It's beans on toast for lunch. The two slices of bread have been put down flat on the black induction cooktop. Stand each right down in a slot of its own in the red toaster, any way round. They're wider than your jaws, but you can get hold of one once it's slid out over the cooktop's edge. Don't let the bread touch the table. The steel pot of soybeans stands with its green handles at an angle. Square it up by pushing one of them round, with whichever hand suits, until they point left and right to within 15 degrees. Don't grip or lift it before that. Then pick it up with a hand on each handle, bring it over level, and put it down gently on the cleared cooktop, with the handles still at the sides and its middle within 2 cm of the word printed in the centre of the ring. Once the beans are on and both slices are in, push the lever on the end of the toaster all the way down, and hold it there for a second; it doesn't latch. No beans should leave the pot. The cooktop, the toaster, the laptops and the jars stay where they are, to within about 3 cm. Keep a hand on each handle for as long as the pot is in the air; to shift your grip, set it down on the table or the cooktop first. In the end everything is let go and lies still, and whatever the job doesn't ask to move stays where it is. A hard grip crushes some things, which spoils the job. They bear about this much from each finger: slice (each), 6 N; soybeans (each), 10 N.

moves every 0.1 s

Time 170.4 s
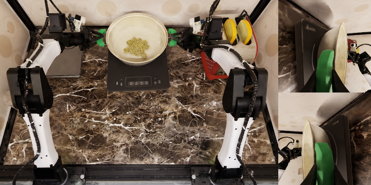C566 R536679398424544548550587500028 L456677396581541542546411498025

R498524503 L499525500497499501500
R499523503 L499524500497499501500
R499524503 L499524500496499502500
R499524503 L499524499496499502500
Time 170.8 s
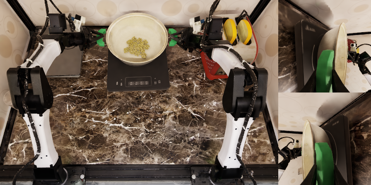C566 R536679398424543548550587500028 L456677396581540542546411497025

R498524503 L499525499496499502500
R499523502 L499524499496499501500
R500518502 L499521500496499501500
R502513501 L500517500497499501500
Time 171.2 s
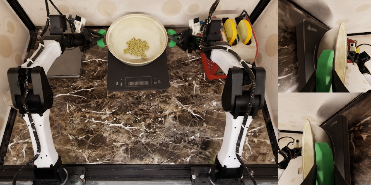C566 R536681399423542548549587501028 L456678396581541542546411498025

R502513500498501498500 L499517499496499501500
R502513500497501498500 L499517499496499501500
R501512499497500498500 L499517499496499501500
R501512499497500498500 L499516498496499501500
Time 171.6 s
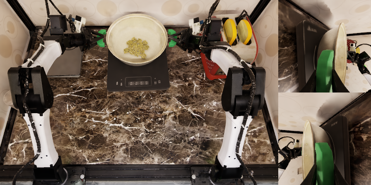C566 R536681399423542548549587502028 L456679397581540542545411497025

R501512499497501498500 L499515498496499502500
R502512498497501498500 L498515497496499502500
R502512498497501498500 L498514497496499502500
R502512498497501498500 L498514497496499502500
R502512498497501498500 L498514497496499502500
R502512498497501498500 L498513497496499502500
R502513498497501498500 L498512497496499502500
R502513498497501498500 L499512497496499502500
R502513498497501498500 L499511497496499501500
R502513498496501498500 L498511497496499501500
R502512498496501498500 L498511497496499501500
R502513498496501498500 L499511497496499501500
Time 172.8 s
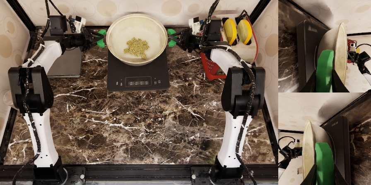C566 R536681399423542548549587502028 L456679397581540542545411497025

R502513498496501499500 L499511497496499501500
R502513498496501499500 L499510497496499501500
R502513498496501499500 L499510497496499501500
R502512498496501499500 L499510497496499501500
R502513498496501499500 L499510497496499501500
R502513498496501499540 L498511497496499502540
R501513498496501499540 L498510497496499502540
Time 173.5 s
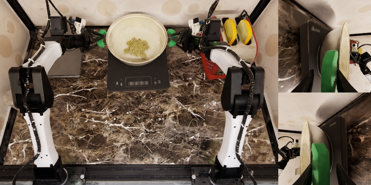C566 R537685400424544548551586502055 L456683397580542542547412499053

R500507497496501500530 L500504497497500500532
R499493497497501502507 L502490499499500498510
R499492497497501503500 L502489499499500497505
R498491497498501503500 L502487500501500497500
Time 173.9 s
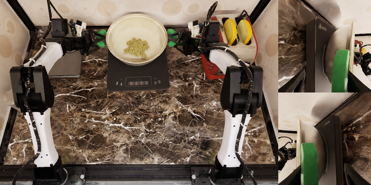C566 R537687399425546548552585500073 L455685396579545542549413502073

R498491498498501503500 L502487500501500497500
R499491498 L502487500501501497500
R499491498 L502487501
R499491499 L502488501502501498500
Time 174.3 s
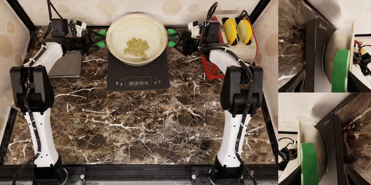C566 R537687399425546547550586497073 L455685396579545541548412504073

R499491499 L502488501503501499500
R499492500 L502488502503501499500
R499492501 L501488502503501499500
R499492502503499500500 L501488502504501499500
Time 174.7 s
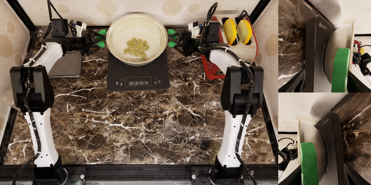C566 R537687398425546547550586496073 L455685396580544541547412504073

R499492502504499500500 L501489503504501499500
R499492502504499500500 L501489503504500500500
R499492502504499500500 L500490503504500500500
R499492502503499500500 L500490504504500500500
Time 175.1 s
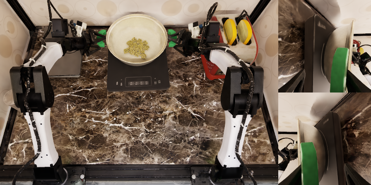C566 R537687398425546547550586496073 L456685396580544541546412503073

R499493502503499500500 L499491503503500500500
R499493502503499500500 L500493502
R499494502503499500500 L500494502
R499494502 L500496501
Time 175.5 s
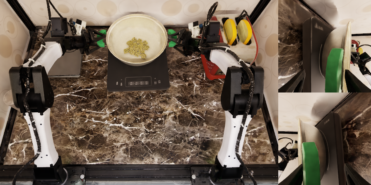C566 R537686398425546547551586497073 L456683396580543542546411502073

R499495502
R499496502
R499496502
R500496502
R499496502
R499496502
R500496502
R500497502
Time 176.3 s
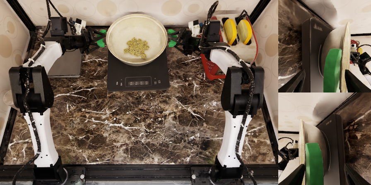C566 R537685399424545548550586499073 L456682396580543542546411501073

hold
R500503499
R500504499
R500503499
R506495493500503497500 L493493496
R511485487501505494500 L486484493
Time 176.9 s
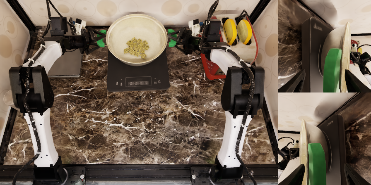C566 R537683398424545548551586500073 L456682396580543541546411502073

R517479477502508490500 L482477483
R522477472503510487500 L477474476
R523487474502510488500 L478480475
R526497473501512486500 L481491467498501501519
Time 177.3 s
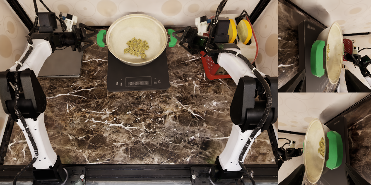C566 R540671390431547556558581503073 L449670391580541544546411498078

R528505470499513485500 L483500462496501501519
R528507468499513485500 L484505459495501500511
R530505469501513484500 L482501458496501500500
R531506470502514484500 L482497458
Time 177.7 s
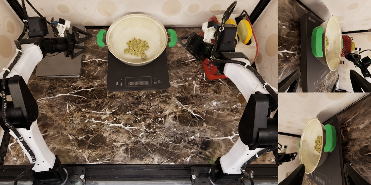C566 R546668379443552563568574500073 L444666380580542543546411499092

R532510469501514483500 L483496455
R526513480500512487500 L489501466497501500500
R528511479501512486500 L495508478497502500500
R531512474501514485500 L499514489496502500500
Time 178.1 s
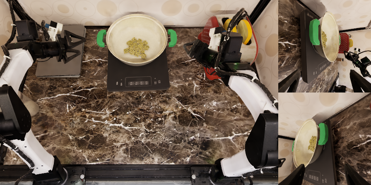C566 R552667371455556570576565497073 L441661372580541544547412497092

R532512469501514484500 L499519492495501500500
R535506469503515483500 L499518493495501499500
R537506470504516482500 L499518493495500499500
R535511472502515483500 L499516495495500499500
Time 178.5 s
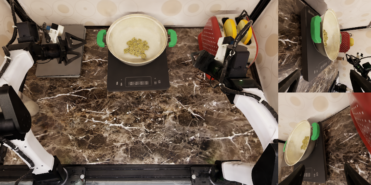C566 R559665360471556577583555492073 L441663370580542542547412499092

R539511474502516482494 L498512497496500500500
R543510475503518480494 L498506500
R536512480501515484488 L499505501
R540511483502516482488 L500505502
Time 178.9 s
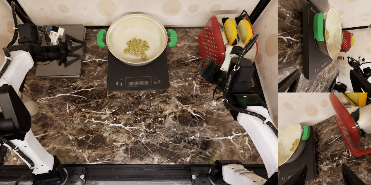C566 R567664352488555583589542485061 L441665369580543541547412500092

R544510485503518481488 L500503502
R552513485504520478488 L500501502
R555510488505522477488 L500499502
R557507493506522476488 L500498502
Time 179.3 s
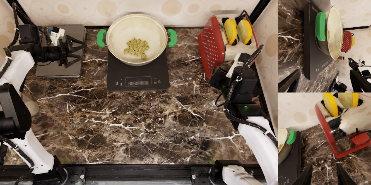C566 R579665348510550586593526474043 L441666370580543541547412501092

R557506496507522475488 L500498502
R555506502507521477488 L500498502
R549504507507519479488 L500498501
R541505511506517482488
